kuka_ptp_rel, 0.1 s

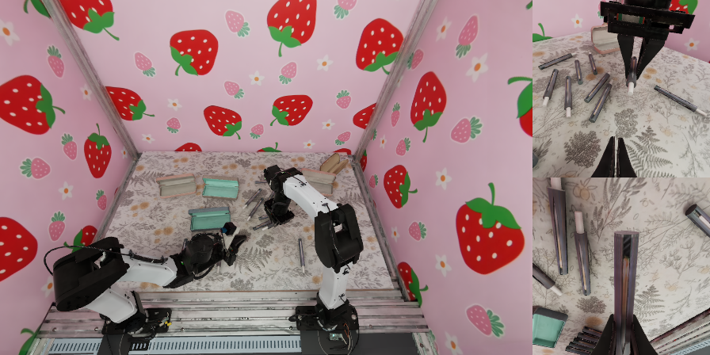R joints 26 106 86 -71 -7 81, 299 -142 101, -6 12 -99, -84 -55 -1, 14. L joints -58 90 24 48 -6 -5, 231 -24 108, 60 -74 -31, -76 -64 6, 3. Camera -148 -78 893, 65 -3 -76, -2 -100 3

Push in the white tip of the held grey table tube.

R: PTP_REL {A1 0.49, A2 0.58, A3 0.81, A4 -0.30, A5 -0.21, A6 0.08}
R: GRIP(0.0)
L: PTP_REL {A1 0.21, A2 1.16, A3 0.38, A4 1.10, A5 0.51, A6 0.40}
L: GRIP(3.3)
